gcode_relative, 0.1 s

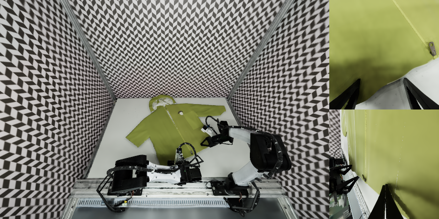R 254 -199 29, -2 70 -71, 39 -65 -65, 0. L 137 -9 22, 59 -1 -81, -3 -100 -2, 85. Camera -41 65 797, 63 1 -78, 0 -100 -1

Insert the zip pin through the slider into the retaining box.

T1 G91 G1 X-0.8 Y-0.7 Z0.0 A0.2 B0.0 C0.1 S0.0
T2 G91 G1 X-0.2 Y-0.6 Z-0.1 A0.0 B0.0 C0.0 S85.2
